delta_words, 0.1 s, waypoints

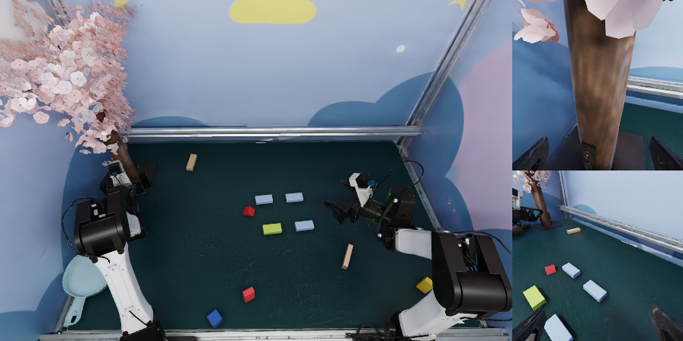R 249 727 503, -74 19 64, 66 2 75, 95. L -449 773 624, -36 0 93, 93 0 36, 96. Camera 876, 0 77 63, 100 0 0

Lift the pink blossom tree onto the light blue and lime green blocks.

R right 0 tipaway 0 open 1 L left 9 down 8 away 22 tipnear 1 tipright 1 open 1
